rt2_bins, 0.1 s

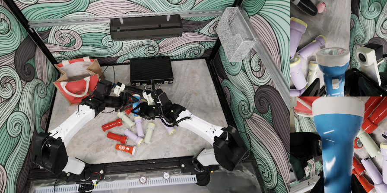R 255 13 186, 21 83 -52, -1 -53 -85, 38. L 302 22 204, 14 -84 -52, 0 -52 85, 60. Camera -111 -27 979, 50 -2 -87, -7 -100 -2

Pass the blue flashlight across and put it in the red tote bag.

0 128 128 128 128 128 128 255 128 126 127 128 128 128 90
